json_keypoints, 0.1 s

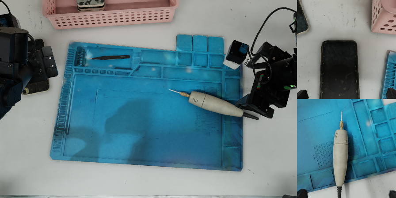R 270 -214 142, 15 46 -88, 94 -35 -2, 86. L 357 268 78, 62 9 -78, 19 -98 4, 86. Camera -5 -6 859, 32 0 -95, 0 -100 0
{"right": {"points": [251.6, -268.9, 247.2, 220.2, -195.2, 143.3, 319.6, -232.5, 141.1]}, "left": {"points": [282.8, 257.8, 171.6, 367.1, 216.4, 79.9, 347.1, 320.6, 76.0]}}

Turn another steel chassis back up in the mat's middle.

{"right": {"points": [251.4, -268.9, 247.2, 219.6, -195.1, 143.3, 319.8, -232.6, 141.0]}, "left": {"points": [276.6, 260.5, 177.5, 365.3, 215.6, 91.6, 346.2, 320.8, 83.8]}}
